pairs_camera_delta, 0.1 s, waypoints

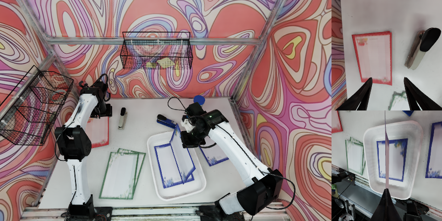R 87 162 734, -34 55 76, 92 3 39, 1. L -369 33 945, -19 46 87, 97 -6 24, 66. Camera 883, 0 -64 -77

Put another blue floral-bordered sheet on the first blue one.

R: position x=-1 y=-5 z=-9 rotation rx=+1.0 ry=-1.9 rz=-0.3 grip=-1 | L: position x=-1 y=+1 z=-1 rotation rx=+0.2 ry=+0.0 rz=-0.1 grip=+1
